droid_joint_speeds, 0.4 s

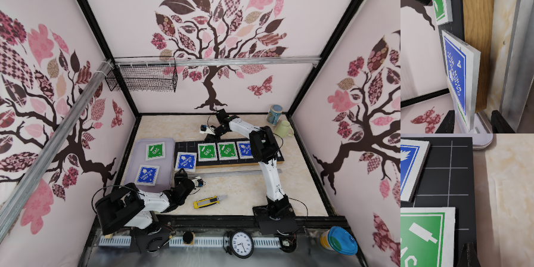R joints 21 132 104 -41 -40 -59, 443 -19 63, 4 70 -71, 100 -5 0, 0. L joints -60 80 12 27 -48 59, 239 140 51, 90 -7 -43, -43 7 -90, 42. Camera -148 54 902, 61 -4 -79, -10 -99 -3

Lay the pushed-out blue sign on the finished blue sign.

[0.00, 0.00, 0.00, 0.00, 0.00, 0.00, 1.00, 0.23, 0.31, 0.09, 0.32, 0.20, 0.17, 0.54]
